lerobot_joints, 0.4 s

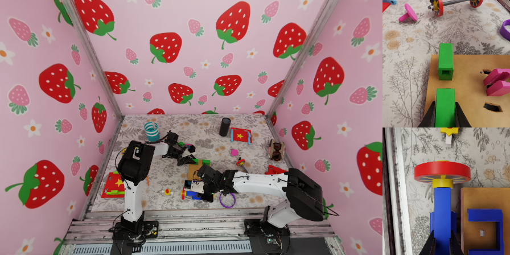R joints 62 89 49 -23 -10 -20, 140 16 54, 6 48 -87, 99 -11 0, 16. L joints -21 118 69 -19 56 64, 334 30 46, -10 -85 -51, -99 11 0, 20. Camera -132 66 863, 67 -2 -74, -2 -100 1
{"right_j1.pos": 62.2, "right_j2.pos": 89.0, "right_j3.pos": 48.5, "right_j4.pos": -22.6, "right_j5.pos": -10.1, "right_j6.pos": -20.3, "right_grip.pos": 17, "left_j1.pos": -21.1, "left_j2.pos": 118.5, "left_j3.pos": 69.2, "left_j4.pos": -18.9, "left_j5.pos": 56.1, "left_j6.pos": 64.4, "left_grip.pos": 21}

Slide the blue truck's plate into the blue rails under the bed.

{"right_j1.pos": 60.2, "right_j2.pos": 89.5, "right_j3.pos": 49.2, "right_j4.pos": -23.5, "right_j5.pos": -10.5, "right_j6.pos": -21.8, "right_grip.pos": 0, "left_j1.pos": -21.1, "left_j2.pos": 118.5, "left_j3.pos": 69.1, "left_j4.pos": -18.8, "left_j5.pos": 56.2, "left_j6.pos": 64.4, "left_grip.pos": 13}
